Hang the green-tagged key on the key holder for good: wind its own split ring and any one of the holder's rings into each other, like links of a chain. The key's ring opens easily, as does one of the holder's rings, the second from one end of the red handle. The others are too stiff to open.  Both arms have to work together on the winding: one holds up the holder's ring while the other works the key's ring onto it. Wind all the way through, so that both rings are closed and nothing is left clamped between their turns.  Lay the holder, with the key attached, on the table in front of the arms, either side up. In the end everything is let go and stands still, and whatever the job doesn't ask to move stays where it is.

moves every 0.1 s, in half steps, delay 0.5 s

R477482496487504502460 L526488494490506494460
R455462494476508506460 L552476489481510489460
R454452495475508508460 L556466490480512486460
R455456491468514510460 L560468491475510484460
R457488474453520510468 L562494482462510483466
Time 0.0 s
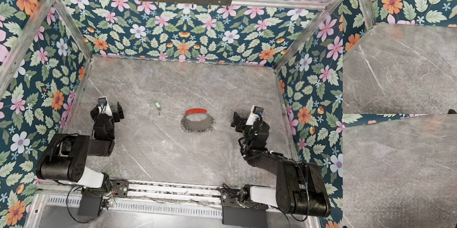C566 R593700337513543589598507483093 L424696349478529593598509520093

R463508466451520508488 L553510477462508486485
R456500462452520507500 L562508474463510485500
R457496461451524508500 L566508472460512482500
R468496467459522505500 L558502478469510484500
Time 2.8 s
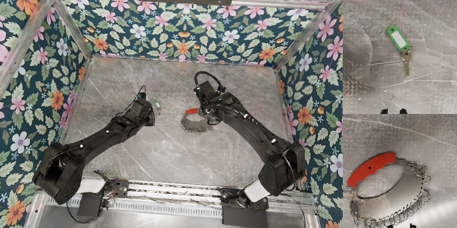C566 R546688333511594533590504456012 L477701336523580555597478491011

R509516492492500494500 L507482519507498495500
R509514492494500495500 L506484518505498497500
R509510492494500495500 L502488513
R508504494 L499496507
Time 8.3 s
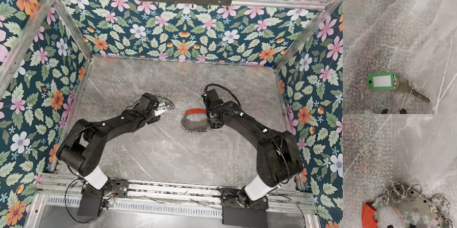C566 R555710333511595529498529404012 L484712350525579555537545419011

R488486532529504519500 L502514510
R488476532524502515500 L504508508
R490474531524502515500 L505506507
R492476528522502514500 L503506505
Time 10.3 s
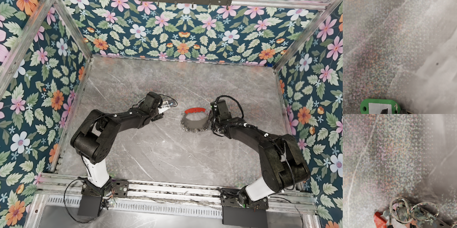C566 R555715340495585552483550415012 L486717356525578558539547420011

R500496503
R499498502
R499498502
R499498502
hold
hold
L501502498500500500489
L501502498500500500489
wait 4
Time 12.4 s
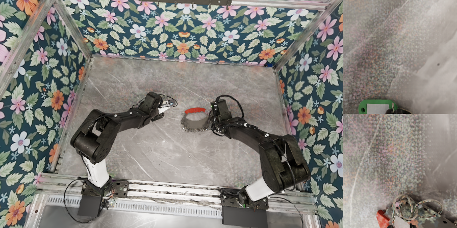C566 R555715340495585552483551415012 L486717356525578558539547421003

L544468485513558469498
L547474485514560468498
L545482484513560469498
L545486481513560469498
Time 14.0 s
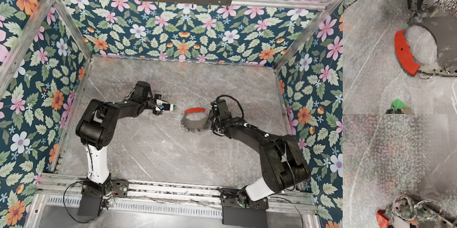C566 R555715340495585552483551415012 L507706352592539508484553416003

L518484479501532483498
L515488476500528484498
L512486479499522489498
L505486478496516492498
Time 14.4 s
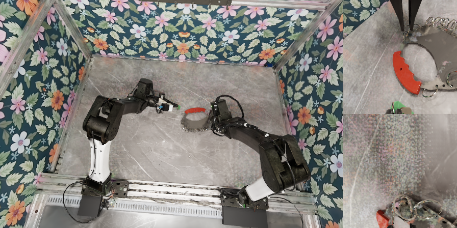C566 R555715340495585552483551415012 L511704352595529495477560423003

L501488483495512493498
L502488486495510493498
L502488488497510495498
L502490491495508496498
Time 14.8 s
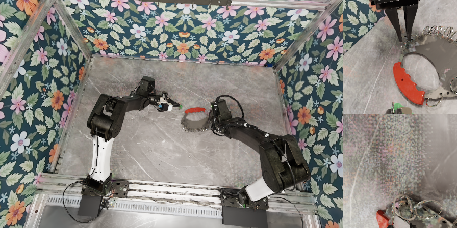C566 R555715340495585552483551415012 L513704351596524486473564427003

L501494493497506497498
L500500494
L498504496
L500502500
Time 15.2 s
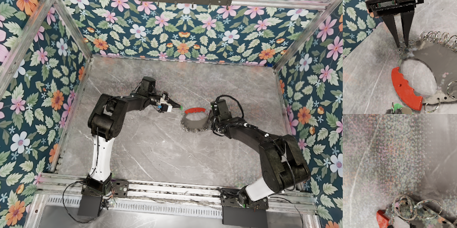C566 R555715340495585552483551415012 L513703350596522483472564428003

hold
hold
hold
R499496507500498503500
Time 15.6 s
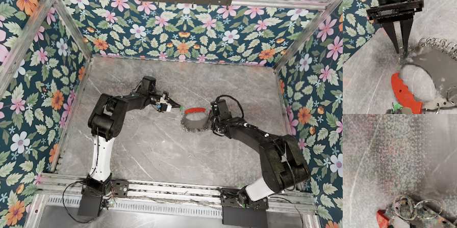C566 R555715340495585552483551415012 L514702349596521480471563428003

R497492516499498507500
R496496517499498507500
R495506512498498506500
R496522502495498503500
R496532502493496502500
R496536505493498502500
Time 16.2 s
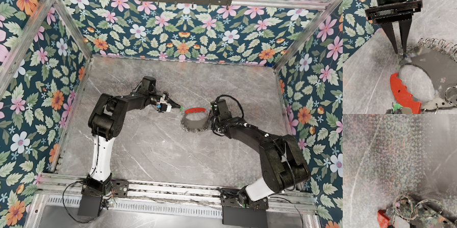C566 R554714341494585553483551416012 L514702349596521480471563428003

R495536506
R495530509
R495524509
R495520506
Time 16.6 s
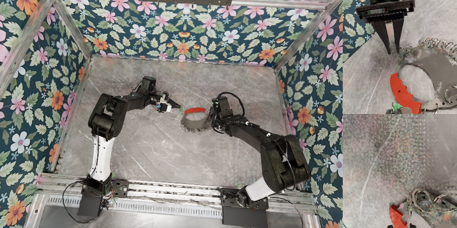C566 R554712343493584554481552417012 L514702349596521480471563428003

R496520505
R497520503
R496520502
R496520502
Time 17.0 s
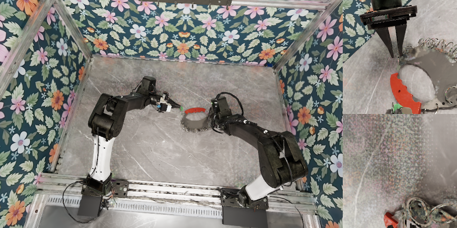C566 R554715344493585552482551416012 L514702349596521480471563428003

R497516500
R497508500
hold
hold
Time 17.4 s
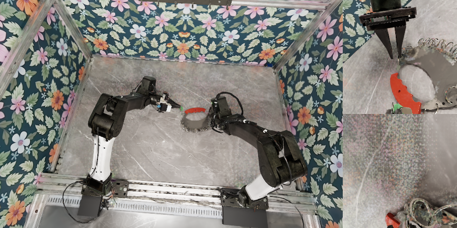C566 R554715344493585553481551416012 L514702349596521480471563428003

hold
hold
hold
R501502498501498498495
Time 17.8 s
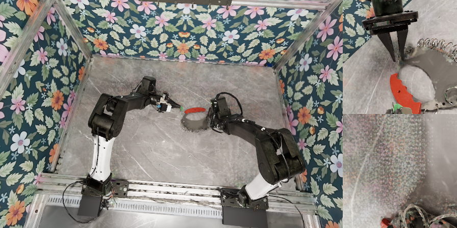C566 R554717344492585552481550415012 L514702349596521480471563428003

R501502498501498498495
hold
R503504497
R501504496
R501504496
R501506496
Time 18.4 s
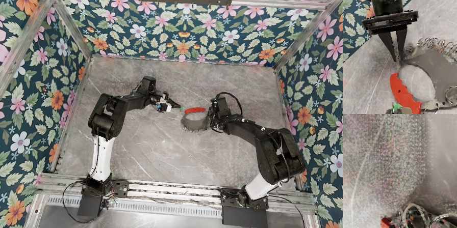C566 R554717345491585552482550415005 L514702349596521480471563428003

R503506497
R503506497498500499495
R501506496498500499495
R503506497
R503506497
R503504497
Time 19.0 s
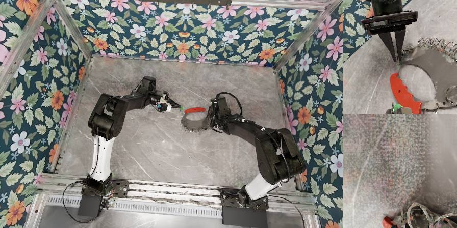C566 R553717345491585553482551416005 L514702349596521480471563428003

R501506496
R503504497
R503504497
R501504496
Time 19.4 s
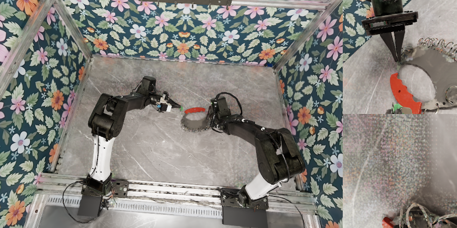C566 R553717345491584553482551416001 L514702349596521480471563428003

R501504496
R501504496
R503504497
R503504497
R503504497
R501504496
R501504496
R503504497
R503504497
R502484494490498487499 L484490500
R502466491482492474499 L470478501
R505446494477490465499 L456468499
R500432497478486461499 L446454502
R498424499480484459499 L442440501
R502424494478484458499 L444430497504502495498
R505430488477486457499 L451432490502504494498
R509432487476486454499 L452436485500504494498
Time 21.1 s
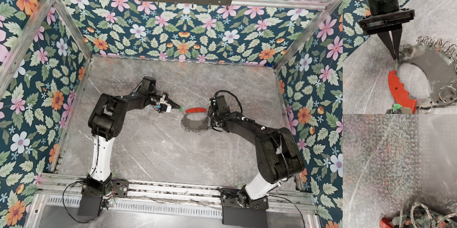C566 R555716343499589545488544411001 L512703349595522480470561427003

R507432485479482456499 L455442482500504494498
R509430487484478460499 L457442482500504494498
R507430485492468467499 L463440482498504493498
R503428490496460473499 L469440481498502493498
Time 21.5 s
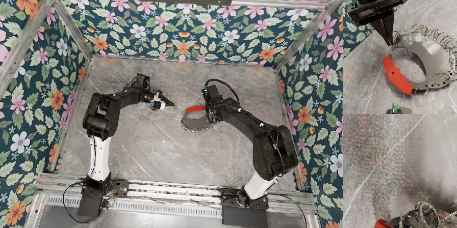C566 R553706344513593534504534406001 L504698351595524481471562428003

R494428495501454477499 L474442481501498493498
R483416501507452482499 L477444481502494494498
R474406509512450486499 L481446482507488495498
R471396512515448489500 L482450487508484496498
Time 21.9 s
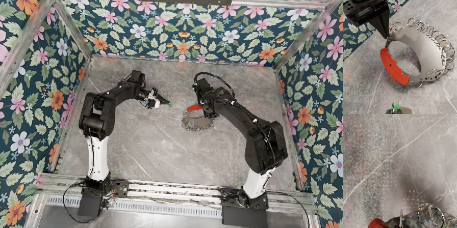C566 R553700342528592527520522404001 L499694351595524481469563428003

R470396514516448490499 L484456494511480499498
R471400512516448490499 L486460504514476499498
R473404511516448490499 L486464507516474500498
R474408509516448490499 L486464507517474501498
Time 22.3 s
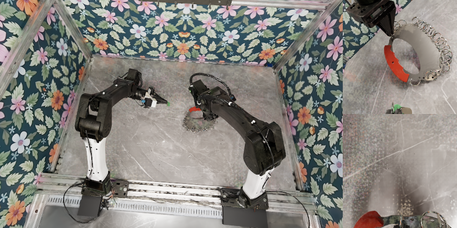C566 R552698339533591526543510410001 L496690349596524483471563428003

R477410512518448491500 L488462508519474503498
R480414512520448496499 L488462505519474503498
R481420510521448497499 L489464501519474503498
R481426510523448501500 L488468498517474501498
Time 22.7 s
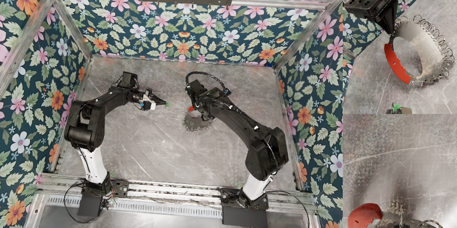C566 R548691338531589534566506425001 L495686346597525492477566428003

R475426511523446504500 L490470497517472501498
R471426512523444507499 L490470497519472503498
R467424514525444508499 L492470494519474503498
R466426516525444511500 L492468494520474504498
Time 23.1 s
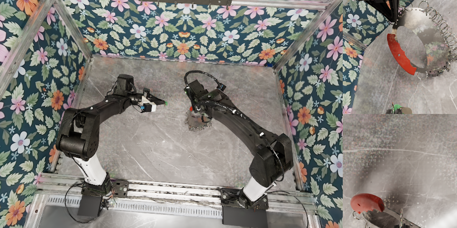C566 R546685337527588540583500444001 L494683346596527505484570431003

R466428516525444511500 L491470492519474503498
R466428516525442511500 L489472491519474503498
R467426517525442514500 L489474491519474503498
R467426517525444514500 L489476491519472503498
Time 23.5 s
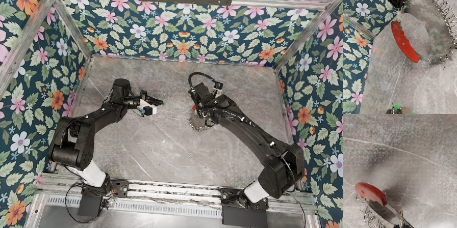C566 R545682336519586547594498467001 L492681344594528518491574434003

R466426516527442515500 L491476489519472503498
R463428513528442513500 L491474489519472503498
R461430512528442513500 L489474491520472501498
R460430510528440513500 L487474491520472501498
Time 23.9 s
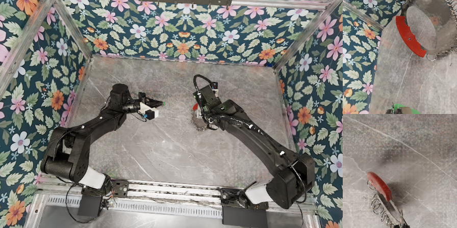C566 R543680334507586551600497493001 L492679342591529530496578438003

R458430512529440519500 L487476491520470501498
R458430509529440522500 L485474490520470501498
R457432508529440525500 L485472490520470501498
R451432505530440526500 L484472491520470501498
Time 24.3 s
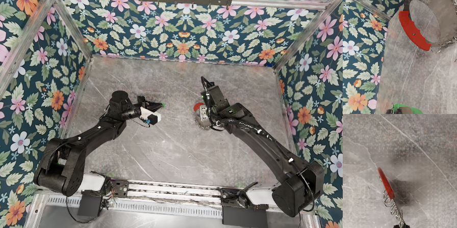C566 R542679333494585552598496519001 L491677339586529542500582443003

R451432503529438527500 L485474490520470501498
R450432500529438527500 L483476489521470502498
R452434498529438527500 L486476483523472501498
R449434496529438527500 L487474481526472501498
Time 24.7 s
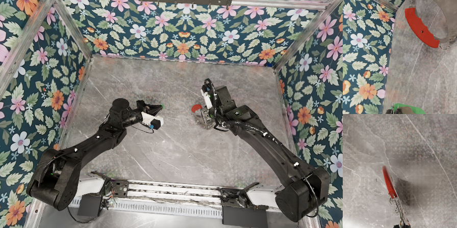C566 R541679332479585549591498542001 L491675335581527553504586449003

R448434493529438527500 L494472476526472501498
R448434493528436529500 L496470473527472499498
R450438494526436528500 L498468472528470501498
R451442493525436526500 L495468475528468501498
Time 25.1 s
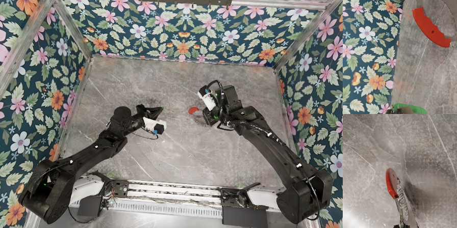C566 R538679331462582543577502564001 L491674332574526562506589456003

R451442493524438528500 L497468479528468501498
R452438491523438532500 L497468485530466499498
R455440488520438532500 L496470492530466499498
R458442485518438534500 L497476497528466498498
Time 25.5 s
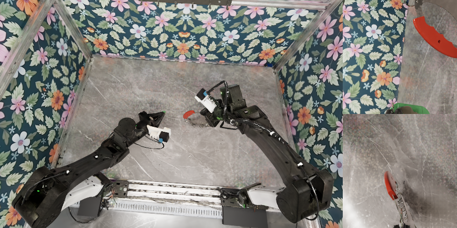C566 R535678329447578534558504581001 L495673325569521569507593464003

R457444482517438533500 L498480506526468501498
R458446478517438533500 L501478511524472499498
R460448476514440533500 L507472514523478501498
R462452473514440533500 L515464516521482500498
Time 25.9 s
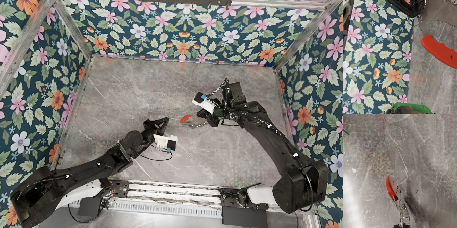C566 R531679327435574519535506593001 L500670318563515576507597475003

R470450480511456530500 L524456518521484497498
R479448485511472527500 L527456518521486497498
R485448487509486523500 L520464517518488497498
R485446496510492522500 L513466516515490497498
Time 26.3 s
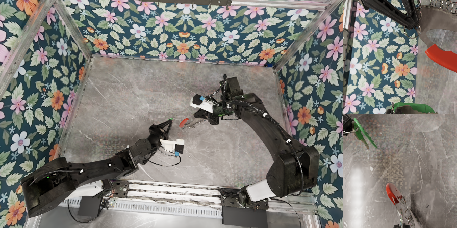C566 R527679325427568501508507599001 L503673318555513583503599483003

R484446500509494521500 L508466515512490495498
R484446500509496521500 L510468513512492495498
R486448501507498519500 L509472511512492495498
R486454501507498516500 L509476511511494496498
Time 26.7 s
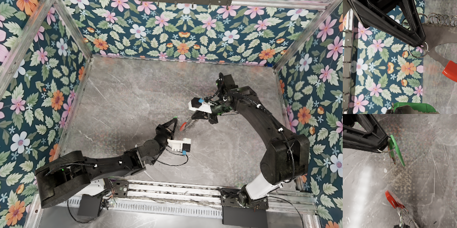C566 R525680323425565489491506599001 L509672319552509585500599490003

R490460499507498514500 L509474511511494496498
R493470502505500510500 L505470510510494495498
R497484500503500505500 L500470506508494494498
L496474505506494492498
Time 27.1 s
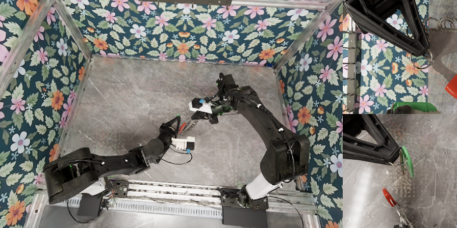C566 R525678323423562489489505599001 L511671321550507586498600493003

R500504503 L495478503506496492498
R502504501 L495478503506496492498
R500504500 L496478505506496492498
R500506500 L496482505505496494498
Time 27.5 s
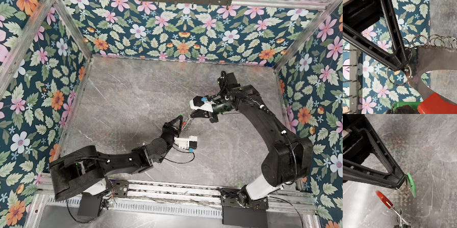C566 R523673322419558490488502599001 L513671322549506587497600495003

R500504500 L497488503
R500504500 L499492502
R500504500 L500496500
R500504500
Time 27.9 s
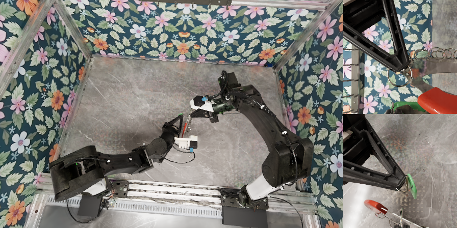C566 R523673322419558490488502599001 L513669322549504587499600496003

R500506500
R500504500
R500504500
R500504500
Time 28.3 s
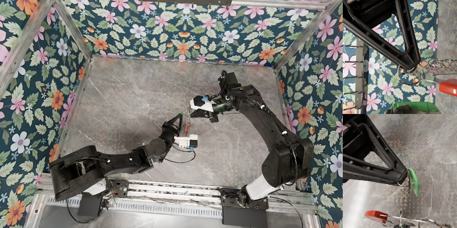C566 R523673323419558490488501599001 L512668322548502588501600498003

R500504500
R502504501
R502504501
R502504501
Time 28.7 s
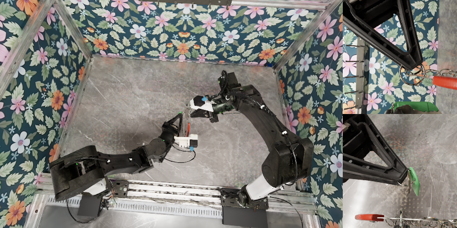C566 R523672323419558490488501599001 L512667322548502588501600498003

R500504500
R500504500
R500504500
R502504501
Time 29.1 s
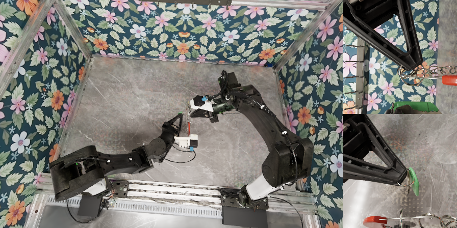C566 R523672323419558490488501599001 L513667322548502588501600498003

R502504501
hold
hold
hold
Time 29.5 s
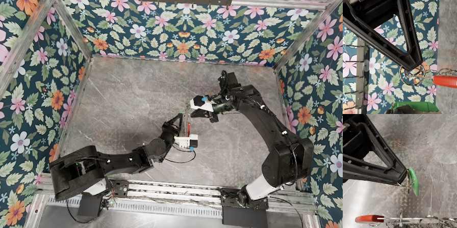C566 R523673323419558490489502599001 L513667322548502588501600498003

hold
hold
hold
hold
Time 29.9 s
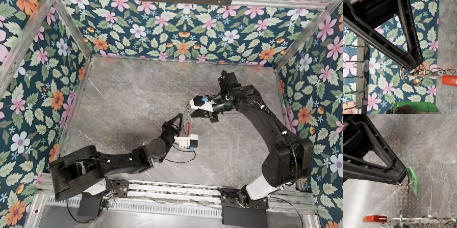C566 R523673323419558490489501599001 L513667322548502588501600498003

hold
hold
hold
hold
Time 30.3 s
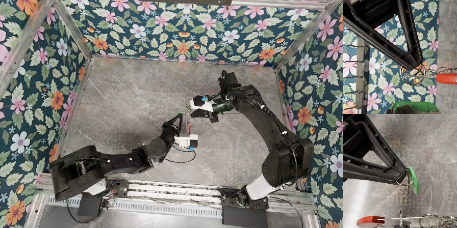C566 R523673323419558490489501599001 L513667322548502588501600498003

hold
hold
hold
hold
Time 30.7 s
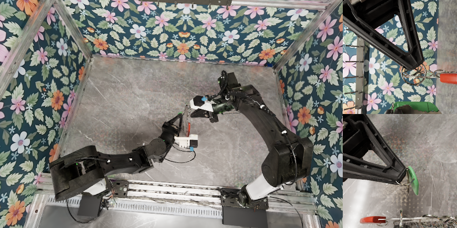C566 R523673323419558490489502599001 L513668322548502588501600498003

hold
hold
hold
hold
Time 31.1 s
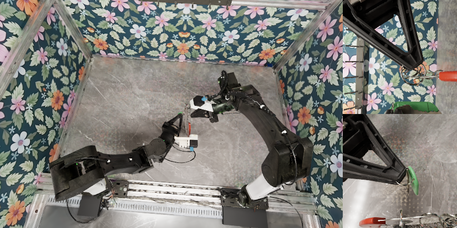C566 R523673323419558490489502599001 L513668322548502588501600498003

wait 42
L503500500496486499498
L506498500491474498498
L508498499490462497498
L499504504488454498498
L489512507486448501498
L484516507485446503498
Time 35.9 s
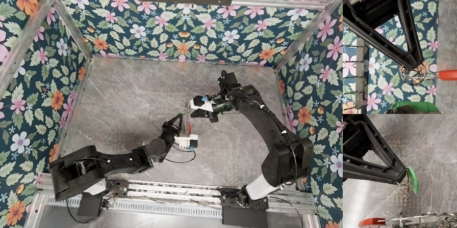C566 R523673323419558490489502599001 L513668322547502588501600497003

L483514504485444503498
L483516504485444503498
L482520503485446505498
L479522500486446507498
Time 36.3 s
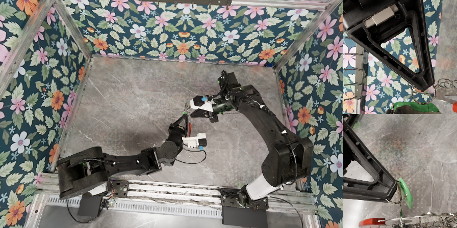C566 R523673323419558490489502599001 L518665321533504594506600493003

L472526499489460509498
L464528496494472513498
L457530495499482517498
L469520497500488516498
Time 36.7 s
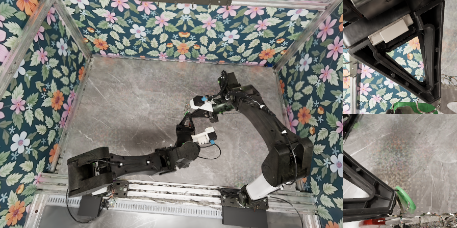C566 R523673323419558490489502599001 L521664321510511599512598488003

L480510499501492511498
L484506500502494510498
L490504499502496507498
L493500499
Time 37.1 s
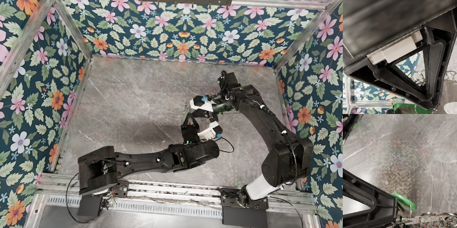C566 R523673323419558490489502599001 L520665321496516599514598485003

L496502499
hold
hold
hold
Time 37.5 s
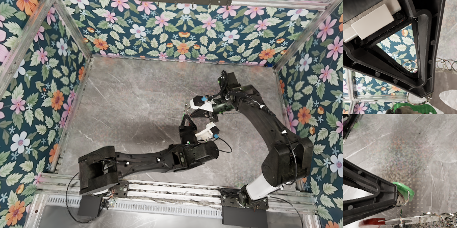C566 R523673323419558490489502599001 L518666321493515599512598485003

hold
L470504495493500499498
L441506492487498497498
L417506490483498496498
